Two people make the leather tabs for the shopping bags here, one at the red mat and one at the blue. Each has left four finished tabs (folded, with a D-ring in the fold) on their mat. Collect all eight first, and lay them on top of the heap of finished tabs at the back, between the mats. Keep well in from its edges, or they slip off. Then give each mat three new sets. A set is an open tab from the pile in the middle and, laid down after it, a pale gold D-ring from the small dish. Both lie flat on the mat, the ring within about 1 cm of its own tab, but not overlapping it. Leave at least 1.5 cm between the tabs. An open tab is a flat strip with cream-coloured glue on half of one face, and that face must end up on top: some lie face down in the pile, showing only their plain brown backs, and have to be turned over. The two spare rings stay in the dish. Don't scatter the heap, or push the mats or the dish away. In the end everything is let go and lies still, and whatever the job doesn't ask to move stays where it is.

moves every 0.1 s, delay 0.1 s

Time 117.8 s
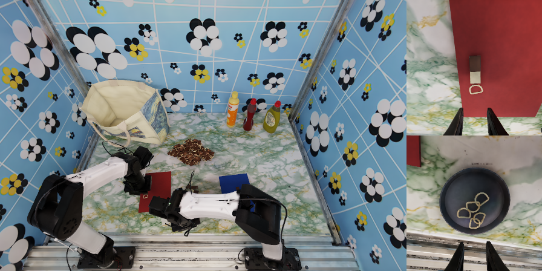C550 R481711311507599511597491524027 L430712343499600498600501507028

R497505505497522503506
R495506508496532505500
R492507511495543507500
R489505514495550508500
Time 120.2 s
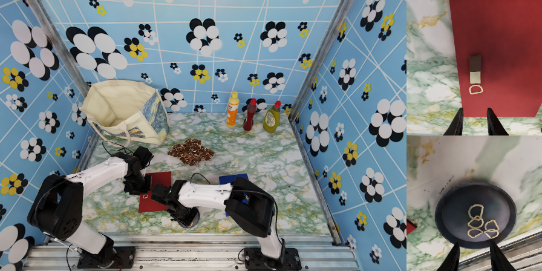C550 R476716316500600499584500446034 L430712343499600498600501507028

R502518499499497499500
R503515499
R502512499
R503508499
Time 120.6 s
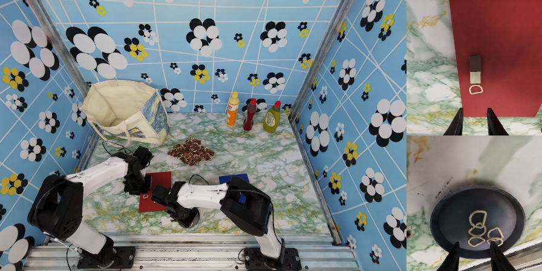C550 R476720316500600499585499447034 L430712343499600498600501507028

R502506499
R503506499
R503506499
R504506498
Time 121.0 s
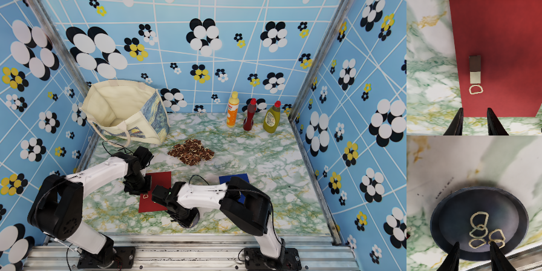C550 R476720317500600499585500447034 L430712343499600498600501507028

R504505498
R503504499
R503503499
R503503499
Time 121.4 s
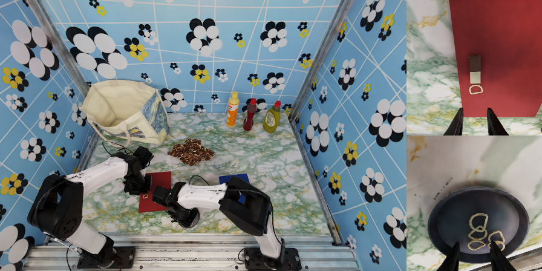C550 R476721316500600499585499448034 L430712343499600498600501507028

R503503499500500500477
R503503499500500500477
R501502501501500500487
R496502503
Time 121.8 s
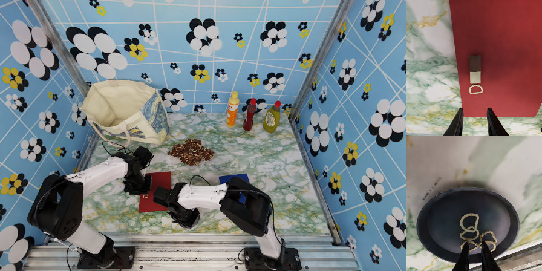C550 R478721315502600497585497448012 L430712343499600498600501507028

R496502503
R495502504
R494494503502500502500
R493486503502500502500
R492478502502500502500
R491471502502500502500
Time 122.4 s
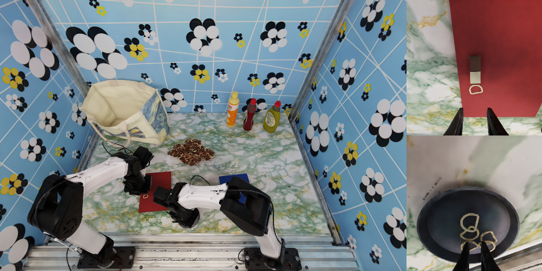C550 R478720315502600497585497448012 L430712343499600498600501507028

R493474501
R496479500
R499484500
R498484500
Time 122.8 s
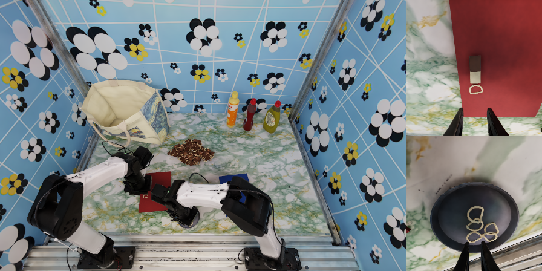C550 R477718316502600497585497448012 L430712343499600498600501507028

R496484501502500503500
R496484501502500503500
R495485502502501503500
R496489502502501502500
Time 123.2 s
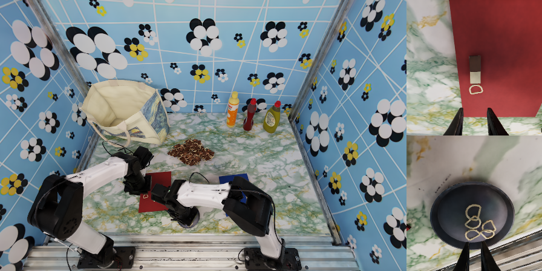C550 R477716316501600497585497448012 L430712343499600498600501507028

R498495501
hold
hold
hold
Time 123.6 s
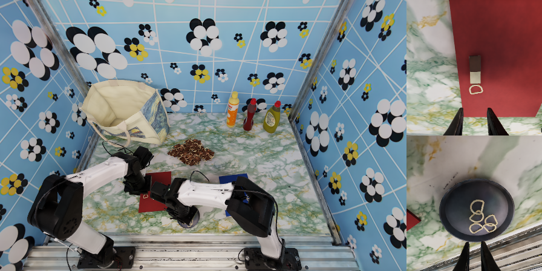C550 R476713316500600498585499448012 L430712343499600498600501507028

hold
hold
R500502499500499500523
R500501499500499500523
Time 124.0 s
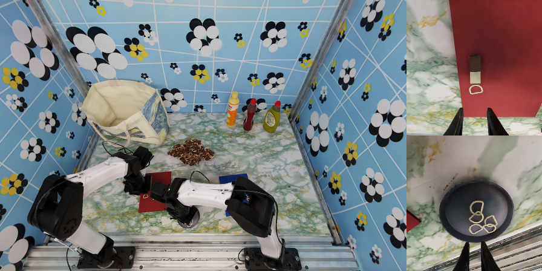C550 R476713316500600499585499447017 L430712343499600498600501507028

R500501500500499500512
hold
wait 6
R506503507498498503500
R512504514495496505500
